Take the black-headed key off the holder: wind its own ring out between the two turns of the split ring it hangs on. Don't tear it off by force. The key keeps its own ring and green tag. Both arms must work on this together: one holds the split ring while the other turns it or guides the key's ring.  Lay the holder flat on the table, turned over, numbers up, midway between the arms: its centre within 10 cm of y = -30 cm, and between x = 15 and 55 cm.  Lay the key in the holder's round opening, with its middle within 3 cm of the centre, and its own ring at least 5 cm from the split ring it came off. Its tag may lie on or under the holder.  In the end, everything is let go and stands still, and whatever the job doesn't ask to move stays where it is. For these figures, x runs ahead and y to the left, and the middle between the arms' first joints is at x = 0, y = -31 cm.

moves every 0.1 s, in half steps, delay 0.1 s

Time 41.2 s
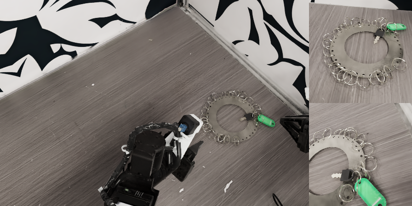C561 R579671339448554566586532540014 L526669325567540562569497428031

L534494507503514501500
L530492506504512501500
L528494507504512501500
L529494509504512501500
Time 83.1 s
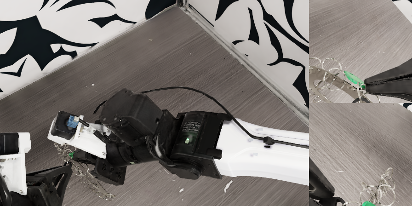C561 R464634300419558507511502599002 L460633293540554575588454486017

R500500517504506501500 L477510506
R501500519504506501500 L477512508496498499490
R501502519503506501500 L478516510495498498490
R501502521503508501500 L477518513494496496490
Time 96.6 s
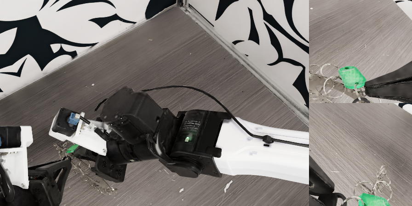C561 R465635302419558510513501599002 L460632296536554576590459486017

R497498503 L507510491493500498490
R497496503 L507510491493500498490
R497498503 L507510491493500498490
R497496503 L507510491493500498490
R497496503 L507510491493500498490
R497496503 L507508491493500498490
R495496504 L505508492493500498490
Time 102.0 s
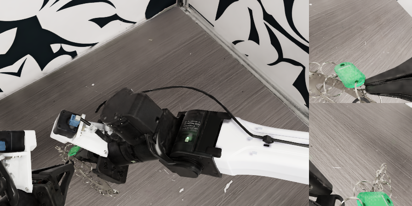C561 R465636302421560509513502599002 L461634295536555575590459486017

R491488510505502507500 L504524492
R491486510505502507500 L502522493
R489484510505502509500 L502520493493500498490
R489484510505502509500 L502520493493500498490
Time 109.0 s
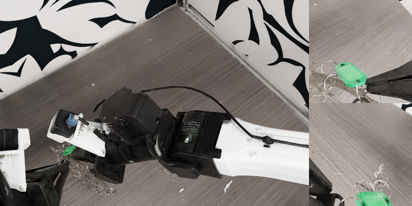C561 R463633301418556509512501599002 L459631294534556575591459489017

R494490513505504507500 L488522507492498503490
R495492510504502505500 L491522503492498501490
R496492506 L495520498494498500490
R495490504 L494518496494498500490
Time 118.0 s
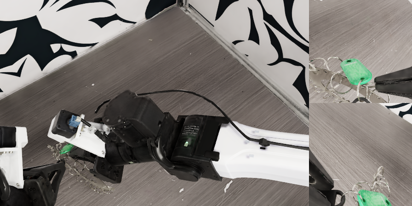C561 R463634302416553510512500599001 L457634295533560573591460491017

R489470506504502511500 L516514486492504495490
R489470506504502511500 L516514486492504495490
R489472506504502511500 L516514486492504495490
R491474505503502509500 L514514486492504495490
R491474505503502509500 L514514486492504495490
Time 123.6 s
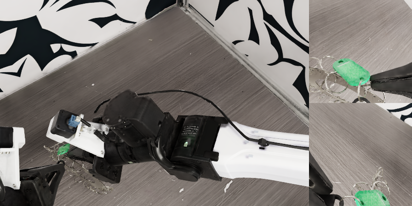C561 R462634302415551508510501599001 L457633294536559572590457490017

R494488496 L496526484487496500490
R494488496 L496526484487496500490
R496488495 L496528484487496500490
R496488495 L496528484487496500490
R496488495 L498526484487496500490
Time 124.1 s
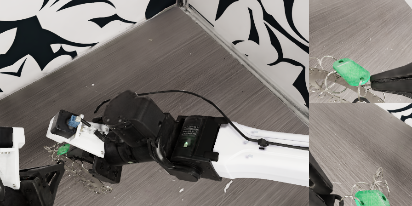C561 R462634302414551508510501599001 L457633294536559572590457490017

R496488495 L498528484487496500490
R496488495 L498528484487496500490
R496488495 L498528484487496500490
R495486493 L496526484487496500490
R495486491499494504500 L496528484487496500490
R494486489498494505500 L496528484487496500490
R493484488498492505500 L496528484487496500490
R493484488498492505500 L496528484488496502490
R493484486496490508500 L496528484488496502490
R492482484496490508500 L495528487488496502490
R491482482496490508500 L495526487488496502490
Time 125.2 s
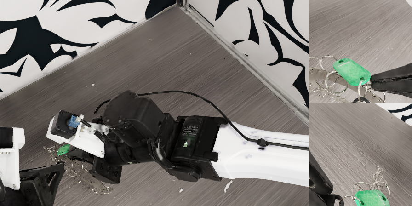C561 R462634301414551508509501600001 L457633294536560572590457491017

R492480484496490508500 L495526487488496502490
R492480484496490508500 L498524488490496502490
R494480483496490508500 L498522488490496502490
R494480485498490507500 L498522488490498502490
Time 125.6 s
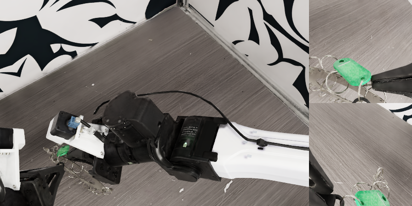C561 R461634301414551507509501600001 L457634293535561571590457492017

R493478486498492507500 L498522490492498501490
R493480488498492507500 L498520490492498501490
R494480489498494507500 L499518492494498500490
R495480491498494507500 L499516492494498500490
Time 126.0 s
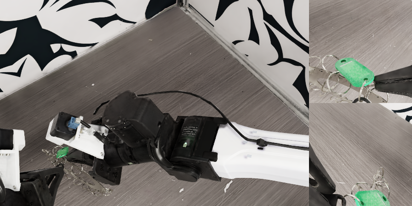C561 R461634300414551505507502600001 L456634293534562571590458493017

R495482493500496506500 L500514494
R495482493500496506500 L500514494
R494482496502498506500 L500512494
R494482496502498506500 L502512495
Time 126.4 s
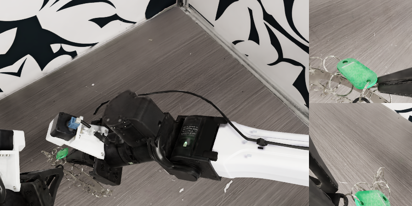C561 R462634300414551503506503600001 L456635293534562570590458494017

R495480498502498506500 L501510496
R494480500503500508500 L503506497
R494480500503500508500 L503504497
R494480500503500508500 L503504497
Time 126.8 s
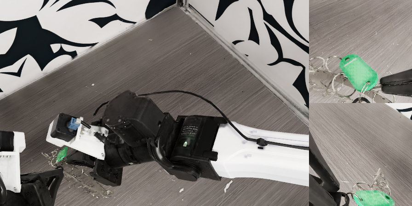C561 R462634299414551503505504600001 L456636293533563570591458494017

R494480500502500506500 L503504497
R494480500502500506500 L503504497
R494482500502500506500 L503504497
R494482500502500506500 L504502499
R494482500502500506500 L503502497
R494482500502500506500 L503502497
R494482500502500506500 L503502497
R496484501502500506500 L504504499
R496484501 L503504497
R496486501 L503504497
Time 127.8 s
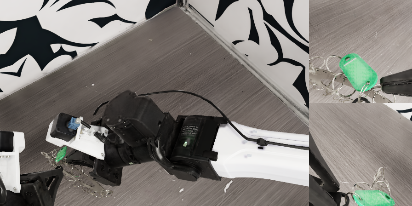C561 R461634299414550503505504600001 L456635293533563571591459495017

R496486499 L506506498
R496488501 L506506498
R498488501 L505508496
R498490501 L505508496
R498490501 L505508496
R498490501 L507510495
R497492499 L507510495497502497490
R499492498 L507510495494502496490
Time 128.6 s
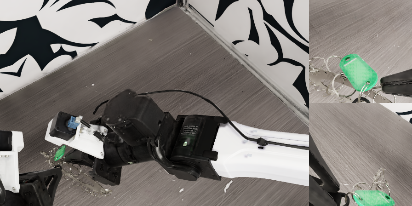C561 R461633299413550503505503600001 L455634293532562571591459495017

R500494500 L507512495494504496490
R500496500 L507512495494504496490
R500496500 L507514495494504496490
R500496500 L507514495494502496490
L507514495494502496490
L507514495494502496490
L503512497495502493490
L499510496497502491490
L494506496498500488490
L492506495499500485490
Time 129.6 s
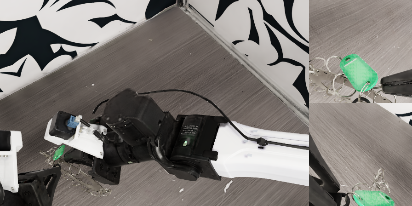C561 R461632300413548503505503600001 L455634293533561572590458494017

L490504495499498485490
L490502497501498485490
R502502499 L487498498501496485490
R504504501 L485496499501496485490
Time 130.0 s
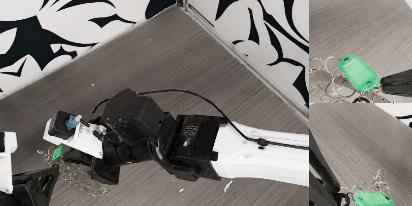C561 R460632299412548503505503600001 L455633293537558573588453493017

R504506501 L485498499500496489490
R504510501 L487500498499496492490
R504512501 L485502499499496496490
R504512501 L485504499
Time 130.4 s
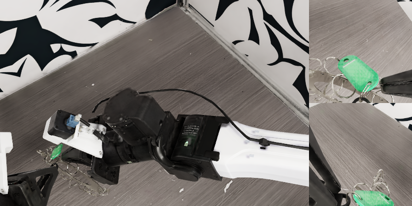C561 R460631299412547503505502600001 L454632293539556573586450492017

R504512501 L485504499
R504512501 L485504499
R503512501 L487504500
R504512501 L487504498
R503512501 L485504499
R503512501 L485504499
R503512501 L487504500
R503512501 L487504498
R503512501 L485504499
R504514501 L485504499
R506516500498500494500 L484506502497494499490
R508518499497500492500 L484506502498492501490
R508522499497500491500 L482506502498492501490
R510522498497500491500 L480506503499492503490
R510522498497502491500 L478506504499490504490
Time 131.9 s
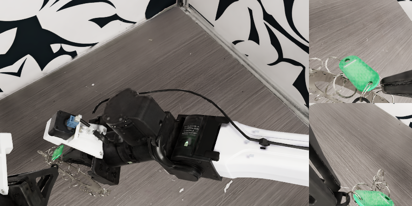C561 R461631299412548503505503600001 L454633292539556573586449493017

R510524498496502489500 L476506505498490505490
R510524498496502489500 L476506505498490507490
R510522498497500491500 L474504505498488507490
R510522498498500490500 L475504507498488507490
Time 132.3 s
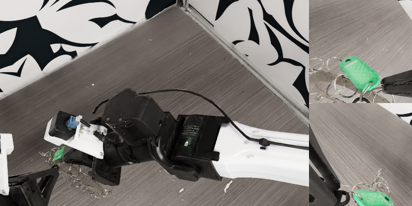C561 R461632299413549503505504600001 L455634292539557573586450493017

R510522498498500490500 L474502505500490506490
R508520499498500490500 L474502505499490504490
R508520499498500490500 L474502505499490504490
R508518499499500492500 L475500507499490504490
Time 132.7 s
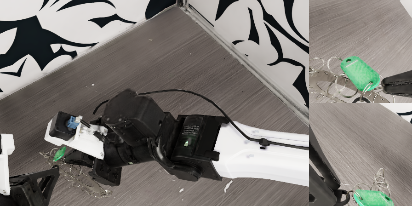C561 R461632299414550502505504600001 L455634292539557572586450494017

R506516500499500492500 L475500507500490506490
R506516500500500494500 L473500508500490506490
R506516500500500494500 L473500508502490506490
R506516500500500494500 L473500508502490506490
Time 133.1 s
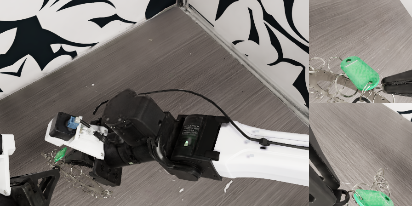C561 R462633299414551502505504600001 L455634292539558572586450494017

R506516500500500494500 L473500508502490506490
R506514500500502494500 L473498508502490506490
R504514501 L473498508502490506490
R504514501 L473498508502490506490
R504514501 L473496508502490506490
R504514501 L471496508502490506490
R504514501 L473496508502490506490
R504514501 L474496510502490506490
R504514501 L473496508502490506490
R504514501 L471496508502490506490
R504514501 L471496508502490506490
R504514501 L478498510502490506490
R504514501 L484498510502490506490
R504514501 L491498510502490506490
R504512501 L495498510502490506490
R503508501 L497494510504490505490
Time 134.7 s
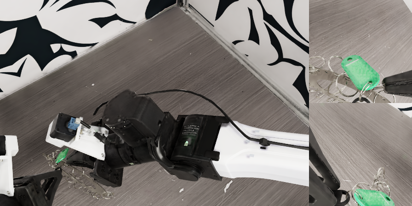C561 R462634299415553502505505600001 L456636292537559571587450496017

R499504503 L500490511506492504490
L497486510506492504490
L500486511507494502490
L505486509507496502490
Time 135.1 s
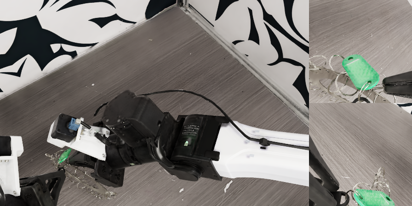C561 R463635299416554503506505600001 L457637292535560572587452498017

L505486509507496502490
R497498497 L503486508506498500490
R497498497 L503486508
R497498497 L502486506
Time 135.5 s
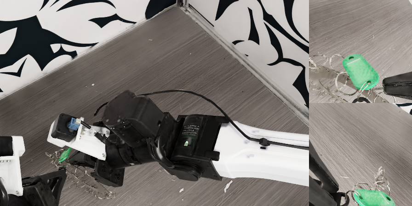C561 R463635299416554503507504600001 L457637292533560573588452499017

R497498497 L502484506
R497498497 L502484506
R497498497 L504486505
R497498497 L504486505
L504488505
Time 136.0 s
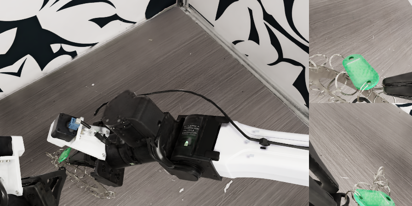C561 R462634299415553503507504600001 L457636292533560573588452500017

L501490504
R499502496 L501492504
R499504496 L503494503
R501504496 L503494503
R501504496 L503494503
R501504496 L503494503
R501504496 L503494501
R501504496 L503494501
R501504496 L501494502
R501504496 L501494502
R501504496 L503494501
R501504496 L503494501
R501504496 L501492504
R501504496 L499492504
R501504496 L499490504
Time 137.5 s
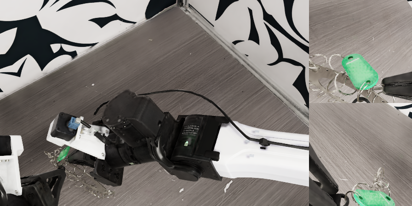C561 R462634299415552504507504600002 L457636293533560573588452500017

R501504497 L499488504
R501502497 L499486504
R501504496 L500484506
R501502497 L500484506
L500484506
R501504497 L500486506
R501504497 L498486507
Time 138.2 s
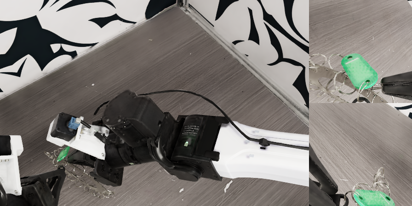C561 R462634299415552504507504600002 L457636292533560573588452500017

R501504497 L499486509
R501504497 L499488509
R503506497 L498492507
R503506497 L499494509
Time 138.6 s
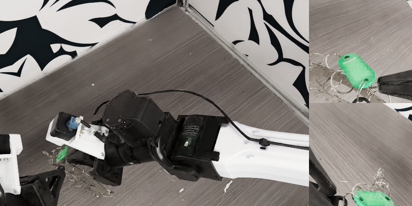C561 R462633299414552504507504600002 L457635292534560573587452500017

R503508497 L498494507
R503506497 L496494508
R503506497 L498496507
R503508497 L496496508
R503506497 L496496508
R503506497 L496496508
R503506497 L498496507
R503506497 L498494505
R503506497 L498494505
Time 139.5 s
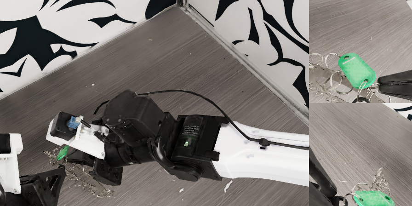C561 R462634300415552504507503600002 L457635293534560573587451499017

R503506497 L498494505
R503506497 L498494505
R503506497 L498494505
R501504497 L499494503
R501504497 L499494503
hold
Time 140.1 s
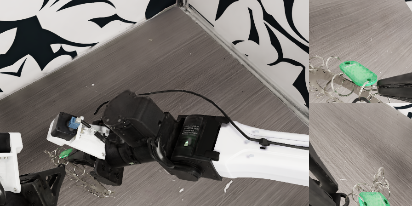C561 R462634300415553504507503600002 L457635293534559573587452499017

hold
hold
hold
hold
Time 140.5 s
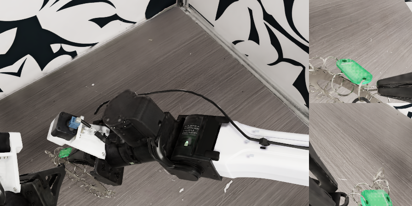C561 R462634300415553505507503600002 L457634293534559573588452498017

hold
hold
hold
hold
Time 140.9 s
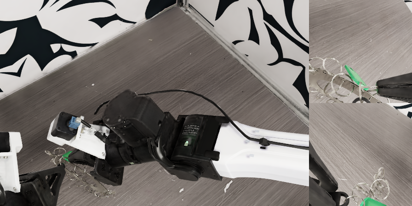C561 R462634300415553505507503600002 L457634293534559573588452498017

hold
R494496502501500508500 L496494506499502503490
R492494507502502516500 L494488513499504504490
R488490513505504524500 L491486516498508505490
R485484518504506528500 L492496514493508505490
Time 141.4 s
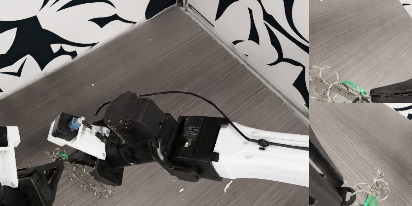C561 R461635301412548505508502600002 L456631296534558574589454496017

R485478518505506530500 L491498512493510505490
R485476518504506533500 L491494510495510504490
R488480513503504525500 L495500504494508502490
R487482511502504523500 L494500502494508502490
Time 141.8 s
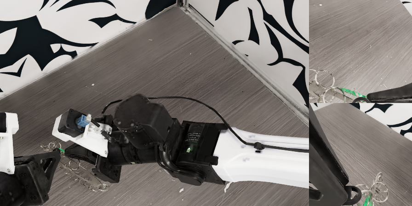C561 R460633303408538508509501600002 L455628299535559572590456493017

R487484511502504523500 L496502501494508502490
R488488513502506523500 L499504503494508500490
R487494516501506521500 L499506503494508500490
R485496516501506521500 L499506503492508501490
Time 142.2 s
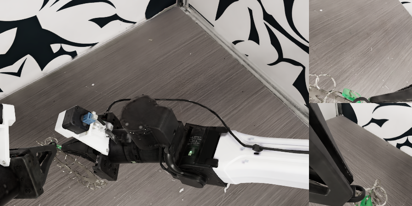C561 R459630304404528510511500599002 L454626301535560572590458490017

R485498516503506520500 L497506503492508501490
R488500513502506516500 L500510500491508499490
R491504510500504511500 L502514495493506498490
R494506507498504507500 L504516492493504498490
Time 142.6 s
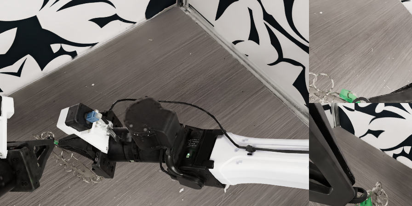C561 R458629305403522511512500599001 L453625302536561571591460488017

R493506505499504504500 L505516492494504496490
R495508504 L505516492494502496490
R495508504 L505516492494502496490
R495510504 L504516492492502496490
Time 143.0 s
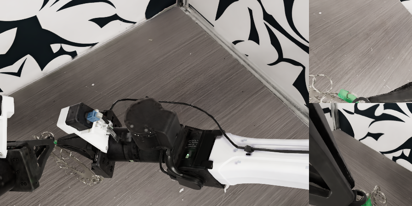C561 R458629305403520512512500599002 L453625302537561570591459488017

R497508503 L504516492492502496490
R499506503 L502516493495500498490
L501508496
L501504497
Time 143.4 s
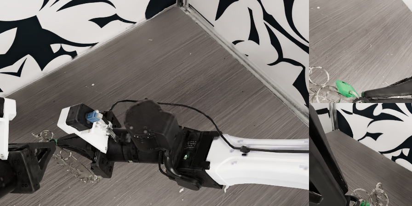C561 R457630306403520513513500599002 L453626302538562569590458488017

L501504497
hold
hold
L500494500
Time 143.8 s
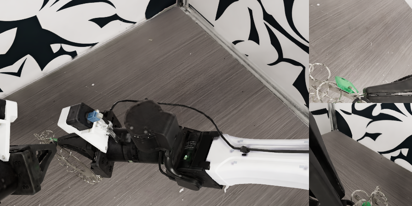C561 R457630306403520513514500599002 L454628301538563568590458489017

L499492503
L499490503
L499492503
L499492503
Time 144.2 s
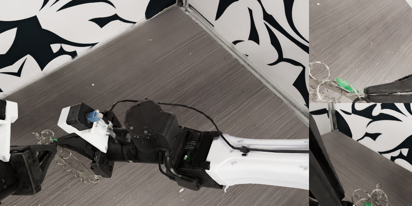C561 R457630306403520513514500599002 L454628301538563568590458489017

L500492500
L500494500
L500494500
L500494500
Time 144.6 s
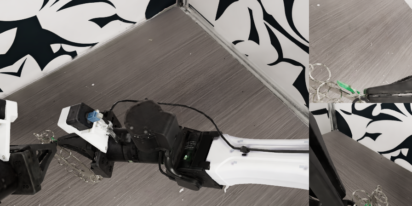C561 R457630306403520513514500599002 L454628301538562568590458489017

L500494500
L500494500
L500494500
L500494500
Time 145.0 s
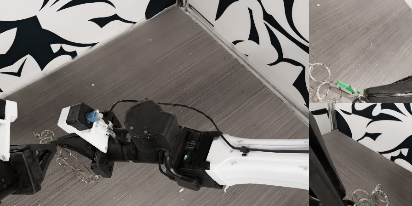C561 R457630306403520513514500599002 L454628301538562568590458489017

L500496500
L500494500
L500496500
L500496500
L500496500
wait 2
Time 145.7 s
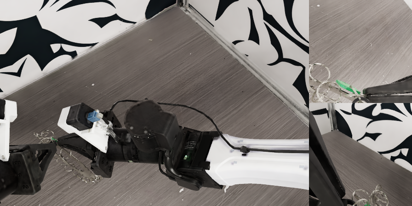C561 R457630306403520513514500599002 L454627301538562569590458489017

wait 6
L496498501496502495490
L493496505492504490490
L491496505486506484490
L490510508482508479490
